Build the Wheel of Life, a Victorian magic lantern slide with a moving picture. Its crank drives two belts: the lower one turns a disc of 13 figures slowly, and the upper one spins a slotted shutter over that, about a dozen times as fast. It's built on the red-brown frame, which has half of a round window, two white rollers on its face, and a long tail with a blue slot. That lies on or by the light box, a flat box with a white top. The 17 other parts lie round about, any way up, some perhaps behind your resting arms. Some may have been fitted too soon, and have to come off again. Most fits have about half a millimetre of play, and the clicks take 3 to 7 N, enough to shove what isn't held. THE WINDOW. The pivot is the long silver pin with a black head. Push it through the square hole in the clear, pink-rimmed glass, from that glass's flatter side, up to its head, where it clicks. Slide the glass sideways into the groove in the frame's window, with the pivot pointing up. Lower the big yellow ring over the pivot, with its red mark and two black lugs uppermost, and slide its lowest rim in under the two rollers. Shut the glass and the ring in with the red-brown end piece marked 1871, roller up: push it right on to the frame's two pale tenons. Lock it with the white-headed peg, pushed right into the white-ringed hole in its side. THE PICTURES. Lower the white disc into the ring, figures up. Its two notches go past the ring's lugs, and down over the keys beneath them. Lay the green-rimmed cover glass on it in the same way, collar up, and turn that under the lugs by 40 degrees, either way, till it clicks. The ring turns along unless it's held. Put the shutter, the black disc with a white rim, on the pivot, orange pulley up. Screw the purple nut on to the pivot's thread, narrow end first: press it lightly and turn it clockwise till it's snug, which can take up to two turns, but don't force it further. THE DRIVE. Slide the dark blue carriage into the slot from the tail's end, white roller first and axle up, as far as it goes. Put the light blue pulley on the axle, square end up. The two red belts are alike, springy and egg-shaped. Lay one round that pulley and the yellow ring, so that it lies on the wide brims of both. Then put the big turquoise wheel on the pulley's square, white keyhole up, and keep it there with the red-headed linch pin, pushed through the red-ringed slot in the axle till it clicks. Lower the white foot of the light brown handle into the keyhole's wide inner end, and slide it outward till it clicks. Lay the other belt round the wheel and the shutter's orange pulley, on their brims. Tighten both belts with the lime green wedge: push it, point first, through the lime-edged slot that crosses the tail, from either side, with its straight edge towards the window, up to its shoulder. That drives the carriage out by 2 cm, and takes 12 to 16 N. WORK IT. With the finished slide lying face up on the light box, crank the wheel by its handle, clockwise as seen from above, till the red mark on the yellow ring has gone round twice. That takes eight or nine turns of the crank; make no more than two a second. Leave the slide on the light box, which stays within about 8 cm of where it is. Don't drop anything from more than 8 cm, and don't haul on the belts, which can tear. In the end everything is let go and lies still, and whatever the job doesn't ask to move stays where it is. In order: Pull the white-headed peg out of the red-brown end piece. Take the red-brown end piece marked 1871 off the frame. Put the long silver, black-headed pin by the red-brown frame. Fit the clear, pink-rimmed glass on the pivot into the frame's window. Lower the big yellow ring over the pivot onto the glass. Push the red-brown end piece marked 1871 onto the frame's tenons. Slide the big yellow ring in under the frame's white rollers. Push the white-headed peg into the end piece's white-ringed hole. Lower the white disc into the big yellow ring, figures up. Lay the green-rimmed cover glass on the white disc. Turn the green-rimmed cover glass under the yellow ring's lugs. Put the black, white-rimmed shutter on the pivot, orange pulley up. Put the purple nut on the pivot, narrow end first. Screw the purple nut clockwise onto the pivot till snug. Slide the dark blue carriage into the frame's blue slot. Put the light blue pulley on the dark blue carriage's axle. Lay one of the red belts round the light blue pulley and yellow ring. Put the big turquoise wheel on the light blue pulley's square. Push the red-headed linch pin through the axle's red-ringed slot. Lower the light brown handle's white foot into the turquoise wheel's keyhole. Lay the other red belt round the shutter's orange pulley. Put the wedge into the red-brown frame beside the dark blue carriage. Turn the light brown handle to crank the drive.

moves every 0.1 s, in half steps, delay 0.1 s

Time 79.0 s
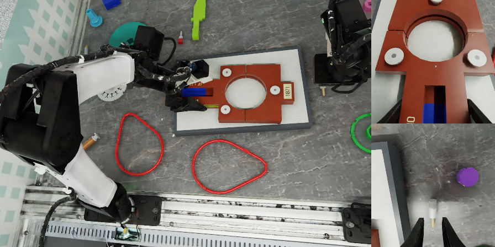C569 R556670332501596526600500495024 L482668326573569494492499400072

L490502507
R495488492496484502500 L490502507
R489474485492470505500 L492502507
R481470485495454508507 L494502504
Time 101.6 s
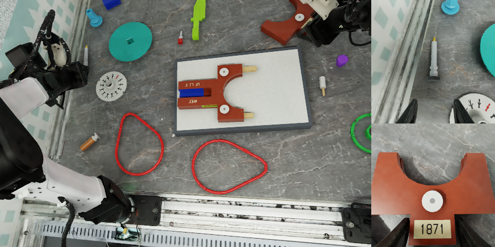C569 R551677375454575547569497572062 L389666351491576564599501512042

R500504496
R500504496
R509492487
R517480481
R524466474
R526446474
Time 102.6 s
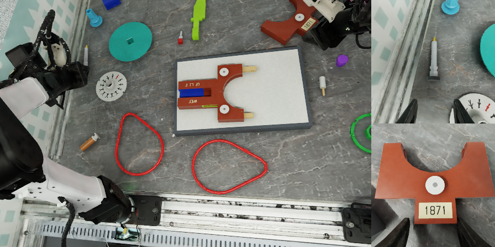C569 R554676370455577544570499572062 L389666351491576564599501512042

R504462500506498502500
R504462502506498502500
R504464502506498502500
R504474502
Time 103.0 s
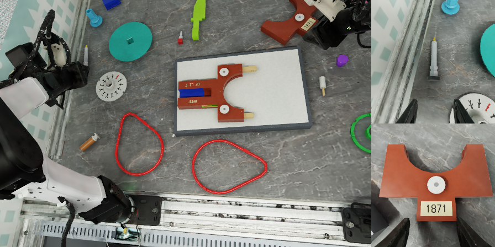C569 R554673370455577545569498572062 L389666351491576564599501512042

R502488502
hold
hold
hold
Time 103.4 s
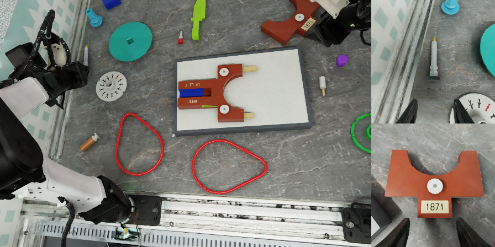C569 R554671370454576545569498573062 L389666351491576564599501512042

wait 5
L497516514
L496530526
L492540535500500502500
L490540537
L491526539
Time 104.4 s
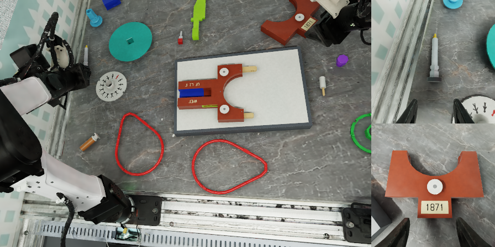C569 R554671370454576546569498573062 L389672352492579561599500512042

L489512543506502504500
L489508541506502504500
L492512537
L494516532
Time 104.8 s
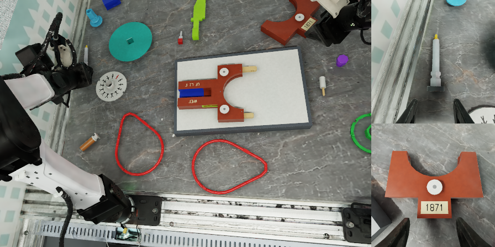C569 R554671370454576546569498573062 L387673355491578562599501512042

L496516530
L496516530
L496512526
L496508524
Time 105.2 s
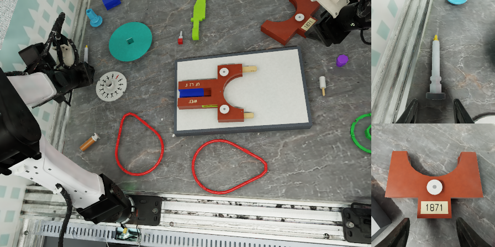C569 R554671370454576546569498573062 L387676357492578562599501512042

L496504522
L497502520
L497504520
L497506518
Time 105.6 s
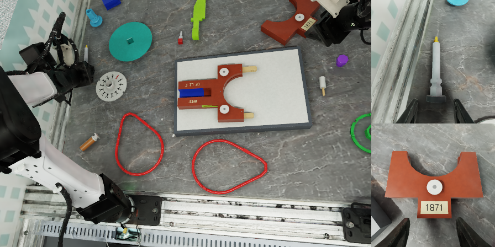C569 R554671370454576546569498573062 L387676358491577563599502512042

L499504514
L499502508
L498498504
hold
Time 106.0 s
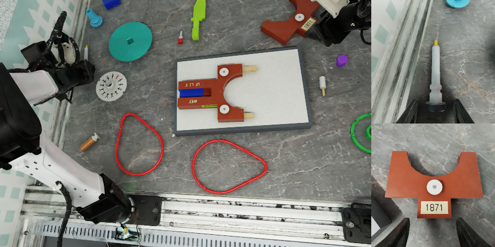C569 R554671370454576546569498573062 L387676360491577564599502512042

hold
hold
hold
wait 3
L500502498500500500460
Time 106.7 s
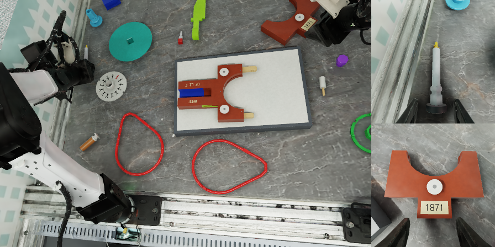C569 R554671370454576546569498573062 L387676360491577564599502512042

L500502498500500500460
L500502498500500500478
L502502500500500500478
L502502498500500500478
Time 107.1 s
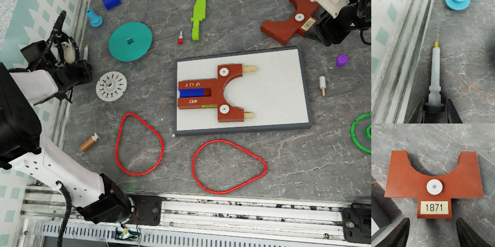C569 R554671371454576546569498573062 L387676360491576564599502512023

L500502498
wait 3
L509480489496500498490
L517458479492500497490
L540448469494504496490
L562438462498510498490
L570442461502512502490
L579464451500512500490
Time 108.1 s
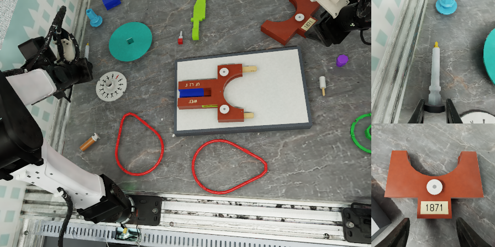C569 R554671371454576546569498573062 L394668357494576564600502508023

L581480446498514500490
L582486442498514498490
L557486456498510498490
L557486460500510500490
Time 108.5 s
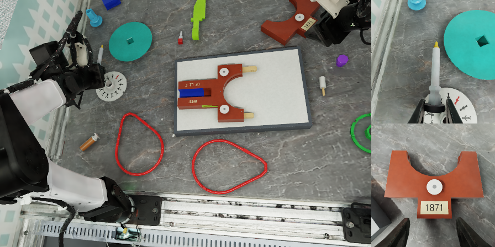C569 R554671371454576546569498573062 L406667350499577564600502499023

L561490458500512500490
L579496447498516500490
L559492458500512500490
L555494460500512500490
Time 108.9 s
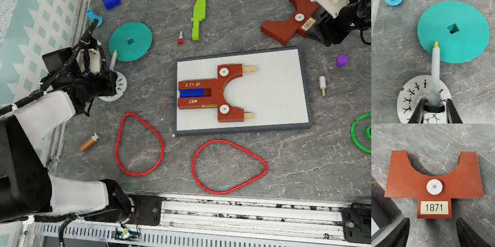C569 R554671371454576546569498573062 L417666344504576564600502491023

L559498456500514500490
L577504447498520498490
L557500458500516498490
L551504460500514500490
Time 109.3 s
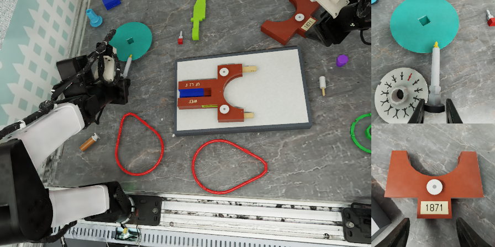C569 R554671371454576546569498573062 L427666339511576564598502481023

L547510461498514500490
L553512460498516500490
L546508469500514500490
L534504476502510500490
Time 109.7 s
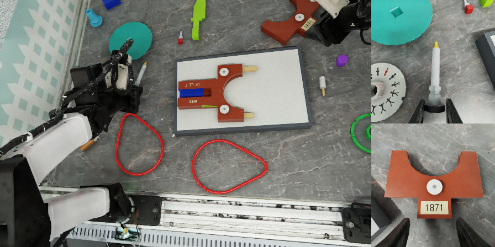C569 R554671371454576546569498573062 L435669333516578561596502472023

L523506482504506500490
L513506487
L508508493504502500490
L508506495
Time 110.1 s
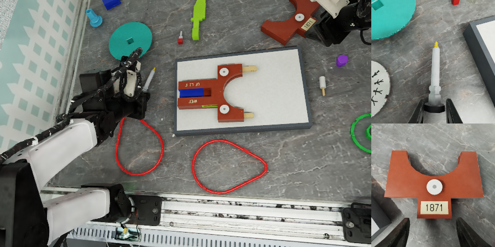C569 R554671371454576546569498573062 L438671331518578560595501469023

L510508497504502500490
L510516493502504500490
L507518491
L504512494
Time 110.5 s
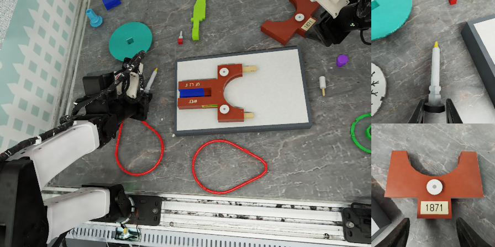C569 R554671371454576546569498573062 L439673330519577561595502468023

L504504496
L504500496
L504502494
L502502494
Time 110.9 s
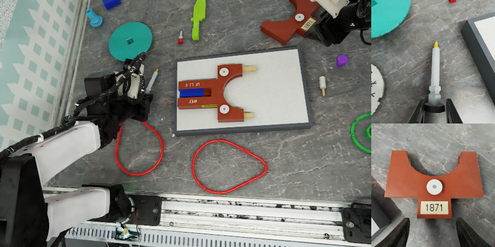C569 R554671371454576546569498573062 L439673331519577561595502468023

L502502494
L502502494
hold
hold
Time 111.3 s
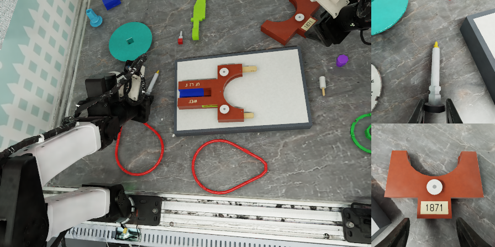C569 R554671371454576546569498573062 L440674330519577560595502468023

L500494502
L500494502
L500494502
hold
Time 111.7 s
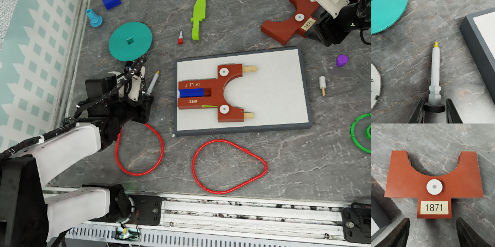C569 R554671371454576546569498573062 L440674330519577561595502468023

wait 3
L500506500
L500512500502498500490
L500512500
L500518498
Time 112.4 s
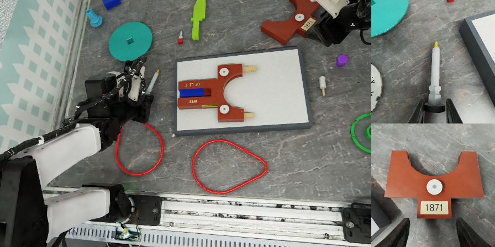C569 R554671371454576546569498573062 L440674330520576562595502467023

L500522500498496502490
L500524498
L498520498
L496512500
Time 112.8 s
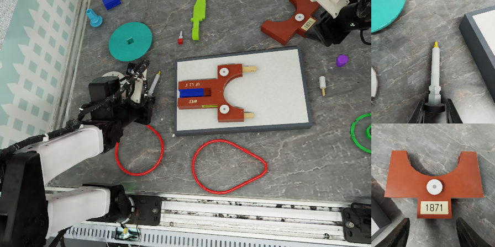C569 R554671371454576546569498573062 L440676329519576562595503468023

L496508500
L498510500
L498510498
L498510498
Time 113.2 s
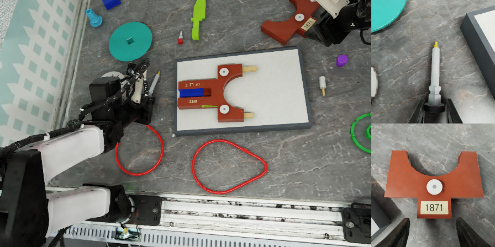C569 R554671371454576546569498573062 L440676330518576563595503469023

L498506498
L498506498
L498504496
L498504496
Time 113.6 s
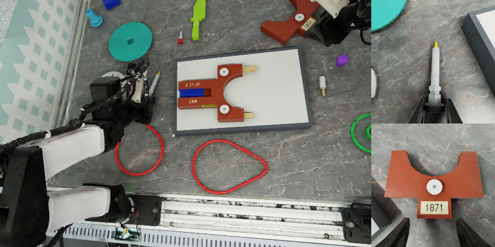C569 R554671371454576546569498573062 L440676330518576563595503469023

L500504496
L500504496
L500504494
L498504494
L500504496
L500504496
L500504496
L500504496
L500504496
L500504496
L498504496
L500504496
L500504496
L500504496
L500504496
L500504496498500500514
L500504496498500500512
L500504496498500500511
hold
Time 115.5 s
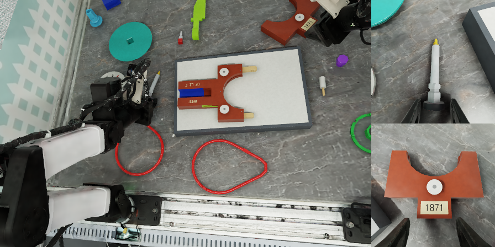C569 R554671371454576546569498573062 L440677329518577562595503469034

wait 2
L497488490
L493478478500500500500
L492464470
L492452474
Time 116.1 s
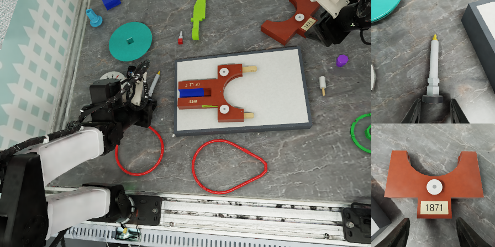C569 R554671371454576546569498573062 L439676326517578560595502470034

L493460488506502502500
L496476496506502502500
L500486504
L501484510506504500500
